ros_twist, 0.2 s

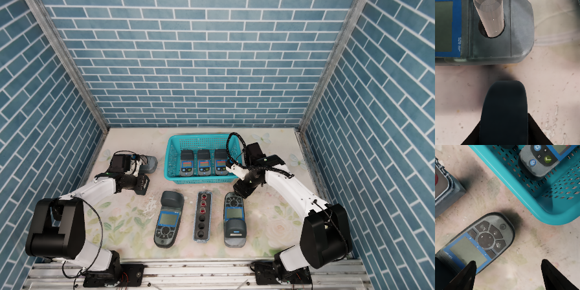R 287 -170 129, 21 26 -94, 76 -65 -1, 71. L 358 282 55, 50 -7 -86, -12 -99 1, 41. Camera -131 -52 890, 64 -2 -76, -2 -100 1

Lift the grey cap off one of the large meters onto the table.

right_twist: {linear: {x: 0.000, y: 0.000, z: 0.000}, angular: {x: 0.00, y: 0.00, z: 0.00}}
right_gripper: {position: 0.071}
left_twist: {linear: {x: 0.002, y: 0.000, z: 0.002}, angular: {x: 0.00, y: 0.00, z: 0.00}}
left_gripper: {position: 0.030}
